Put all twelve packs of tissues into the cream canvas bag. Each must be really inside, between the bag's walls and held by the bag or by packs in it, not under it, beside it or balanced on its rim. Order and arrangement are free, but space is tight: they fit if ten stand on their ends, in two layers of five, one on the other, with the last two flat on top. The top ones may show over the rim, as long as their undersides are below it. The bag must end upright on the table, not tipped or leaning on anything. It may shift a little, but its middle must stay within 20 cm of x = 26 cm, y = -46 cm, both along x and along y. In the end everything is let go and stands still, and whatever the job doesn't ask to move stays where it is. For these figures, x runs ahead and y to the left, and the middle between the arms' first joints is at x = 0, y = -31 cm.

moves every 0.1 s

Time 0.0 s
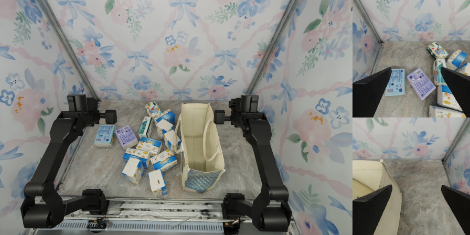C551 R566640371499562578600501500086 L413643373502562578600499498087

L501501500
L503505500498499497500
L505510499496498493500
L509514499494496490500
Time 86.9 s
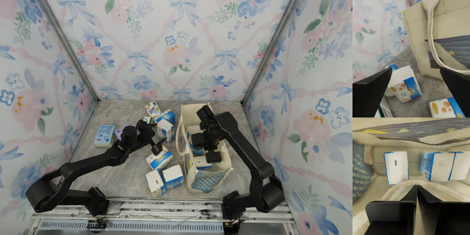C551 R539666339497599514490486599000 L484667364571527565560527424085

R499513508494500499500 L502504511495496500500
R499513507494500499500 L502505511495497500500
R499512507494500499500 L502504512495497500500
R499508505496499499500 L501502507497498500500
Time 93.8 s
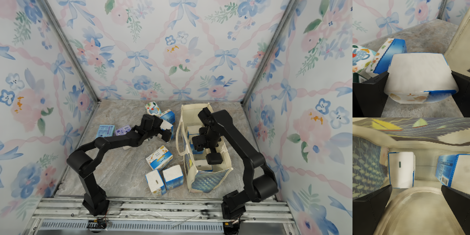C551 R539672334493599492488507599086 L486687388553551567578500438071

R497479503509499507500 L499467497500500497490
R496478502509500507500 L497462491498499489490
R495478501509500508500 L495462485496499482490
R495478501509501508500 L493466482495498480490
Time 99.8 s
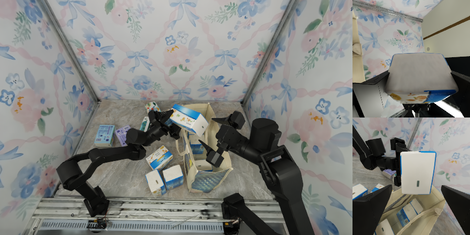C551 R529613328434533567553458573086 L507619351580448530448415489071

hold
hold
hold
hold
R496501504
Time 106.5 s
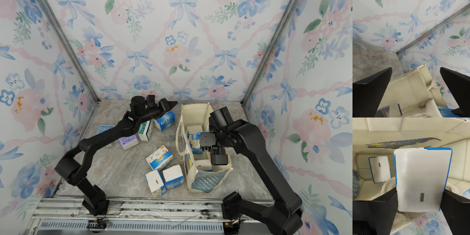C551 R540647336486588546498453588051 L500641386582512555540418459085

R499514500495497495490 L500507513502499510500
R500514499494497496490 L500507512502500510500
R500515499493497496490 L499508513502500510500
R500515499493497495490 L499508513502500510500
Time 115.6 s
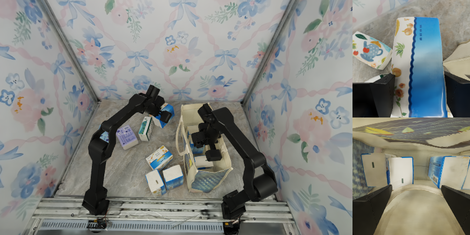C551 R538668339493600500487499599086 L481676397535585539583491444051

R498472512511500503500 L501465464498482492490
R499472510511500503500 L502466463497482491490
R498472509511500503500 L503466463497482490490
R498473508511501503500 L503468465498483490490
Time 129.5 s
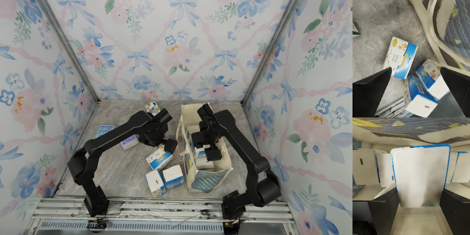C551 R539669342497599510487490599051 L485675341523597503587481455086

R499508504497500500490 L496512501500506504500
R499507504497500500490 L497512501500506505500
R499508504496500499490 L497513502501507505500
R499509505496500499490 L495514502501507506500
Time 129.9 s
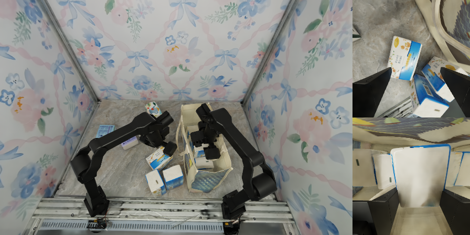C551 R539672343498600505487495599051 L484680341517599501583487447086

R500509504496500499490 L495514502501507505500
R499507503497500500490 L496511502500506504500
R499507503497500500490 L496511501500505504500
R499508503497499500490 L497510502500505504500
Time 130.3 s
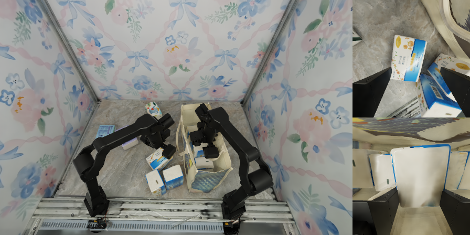C551 R539675345498600501487499599051 L482684342511599501579491440086

R500509503497499499490 L497510501500505504500
R499508503497500499490 L498509501500505503500
R499508502497500500490 L497508501500505503500
R500507502498500500490 L498508501500504503500
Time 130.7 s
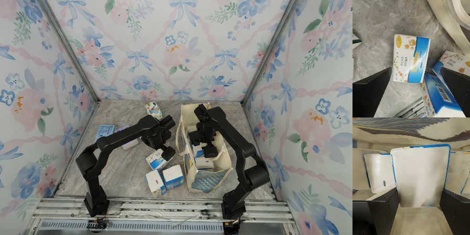C551 R538678346499600497487503599051 L481687342507600500575495434086

R501505501 L498507501500503502500
R500505501498500500490 L498506501500502502500
R500505501 L498506501500502502500
R500504501498500500490 L499505500500503502500
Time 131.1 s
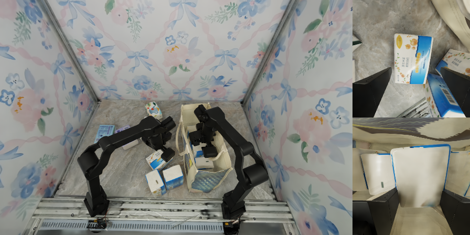C551 R538680346499600495487505599051 L480689342505600500573496432086

R500504500 L498505500500503502500
R500504501 L498505501501503502500
R500504501499500500490 L499505501500502502500
R500505501 L499505501500502502500
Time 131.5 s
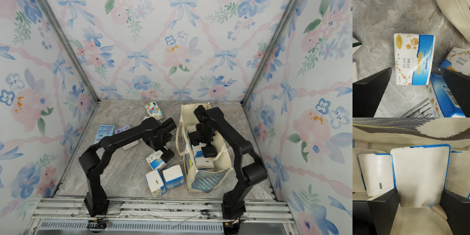C551 R538682346499600493487506599051 L480691343502600500570498429086

R499504500498500500490 L499505501500502502500
R500504500 L498505500500503502500
R500504501 L498505501500503502500
R500504500499499500490 L499505500500503502500
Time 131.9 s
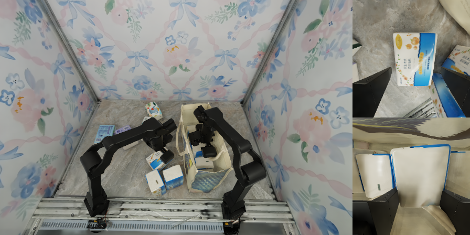C551 R538683346499600492487508599051 L479693343500600500568500427086

R500504501498499500490 L499505500
R500503500 L499503500
hold
hold
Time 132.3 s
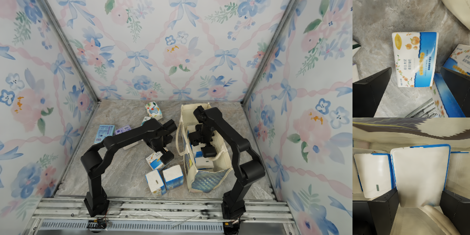C551 R538684347499600490486509599051 L479694343499600500567501426086

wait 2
L500506500
L500512500
L501515500
L501515500
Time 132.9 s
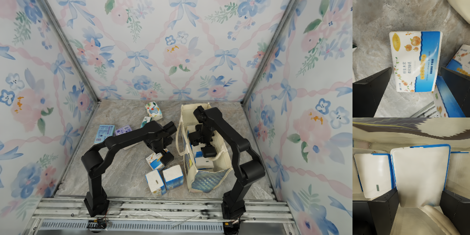C551 R538684347499600490486510599051 L479698343499600500567501426086

L500515500
L500515499
L500515499
L501513500
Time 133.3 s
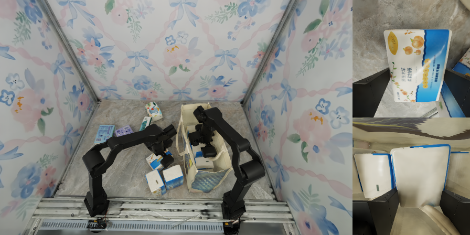C551 R538684347499600490486510599051 L479704342499600500567501425086

L500513500
L500512500
R500500500500500500520 L500508500500500500460
R500500500500500500520 L500503500500500500460
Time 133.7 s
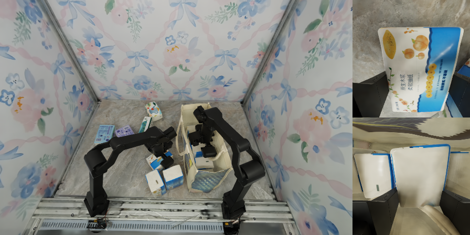C551 R538684347499600490486510599061 L479708343499600501567501425073

R500500500500500500518 L500501499499500500460
L500501499499500500460
L501500500500500500460
L500500500500500500460
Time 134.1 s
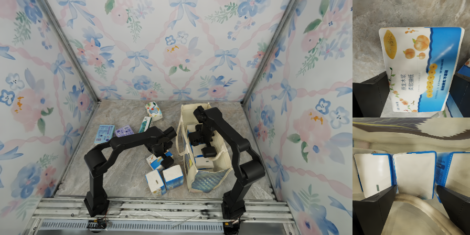C551 R538684347499600490486510599070 L479708343499600500567501425072

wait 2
R499493501502501501500 L500494500
R498485501503501502500 L499487499
R497477501504501504515 L500477500
R496473500505501505515 L500472500500499499490
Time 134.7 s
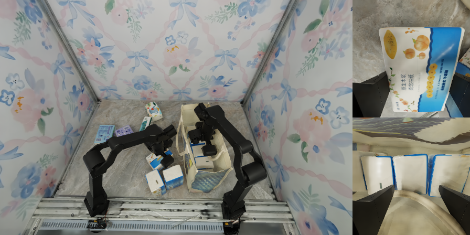C551 R537678347495600495487505599083 L479702342499600500567501425072

R494464499508504508507 L502463499500493496490
R492456498510506510500 L502456498500488494490
R492456496511509512500 L503454498500485492490
R493460494510511513500 L503458497500485491490
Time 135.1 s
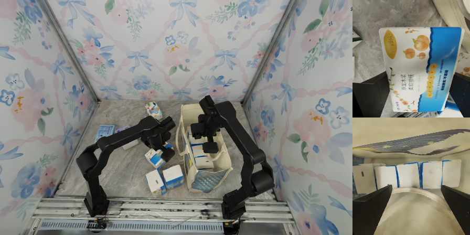C551 R534662346482598509497490599086 L480686341506600500577495437072

R495467493509513513500 L504463497500485491490
R496471492508513512500 L504466497500485492490
R497474492507513512500 L504468497499486491490
R497475492506514512500 L505468497499486491490
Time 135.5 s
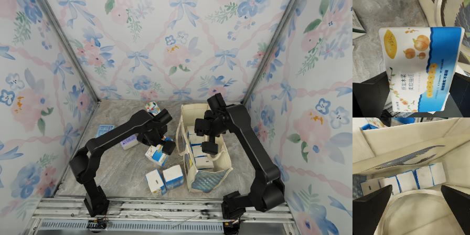C551 R532650344469592524518480596086 L482673340518598501588485454072

R497476491506514513500 L506468496499485491490
R498477491506515514500 L506468496499484490490
R499480490506514514500 L507469496499485490490
R499481491505513513500 L507469497498485490490
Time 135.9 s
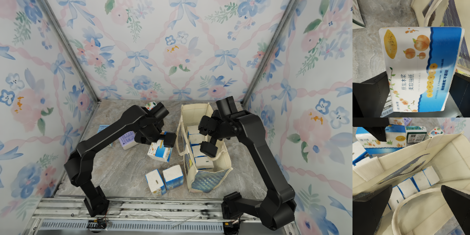C551 R532642341461584538538477590086 L485663339528596505592475471072

R500482491505513513500 L508469497498485489490
R500482491504513513500 L509469496498485489490
R500483491504512514500 L510472497498486490490
R501483491504512514500 L510474498498487490490
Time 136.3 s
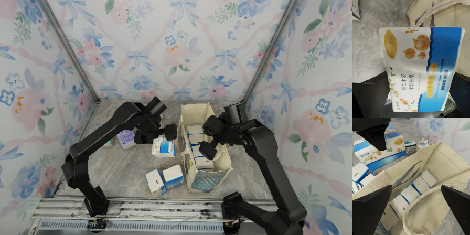C551 R531634337454572552559481578086 L489651338540591509592460494072

R502483491504512514500 L512474498498487489490
R502483491504512514500 L513472498498487488490
R503484491504512515500 L516472498497487487490
R503485491504512516500 L517473499497487487490
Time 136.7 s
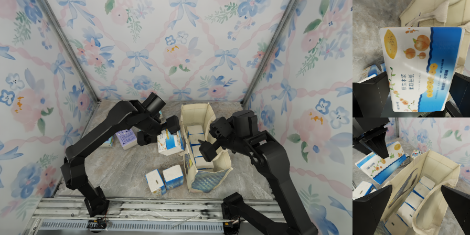C551 R532628334451561563573488568086 L494642337550585514585449509072

R504485491504511516500 L518476499497489488490
R504485491503511516500 L518479500497490489490
R505484492503511516500 L518480501497490489490
R505484492503510517500 L519480501497490488490
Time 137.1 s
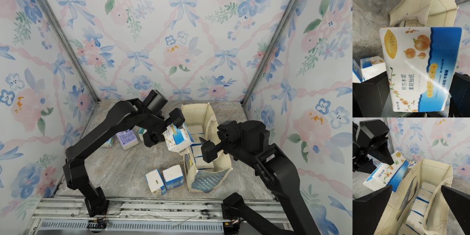C551 R533621330450544575584504554086 L503633337561577519572436526072

R506485492503509517500 L519481501497490488490
R507485492503509518500 L519482502497490488490
R508485493503509518500 L519483503497490487490
R508485493503508518500 L520484503496491487490
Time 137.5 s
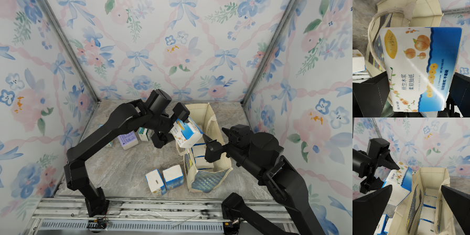C551 R536614327451528583587522544086 L511627338570567525556427538072

R505491496502505512500 L517488502496492488490
R504495498501503506500 L514490502497493490490
R502498498501502503500 L512493503497494492490
R500499499 L507494502498496494490
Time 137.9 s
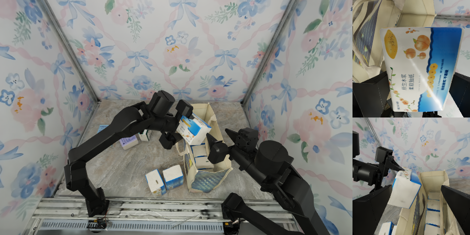C551 R538611325452520586586530541086 L517624338575559529543422546072

R501499500500501502500 L507496501498497494490
R502499500500501503500 L509495501498496494490
R501498499 L509494502498496493490
R501498499500501502500 L507494502497496494490
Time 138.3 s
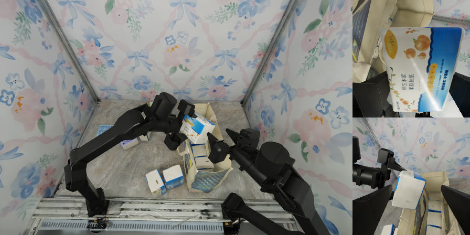C551 R538610325453519586586532540086 L520623339578554531535421550072

R501499499 L505496502498497496490
R501499499500501502500 L505495501498497495490
R502498499501501503500 L505496501498498495490
R502498499501501503500 L505497501498498495490
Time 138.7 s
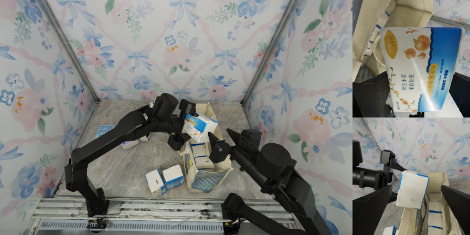C551 R539610325453517587585534539086 L523623339580550532528421554072

R502499500500501503500 L505496501499498495490
R501499499 L504497502499497496490
R501499499500500502500 L503495501499497496490
R501498499501500502500 L503495501499498496490
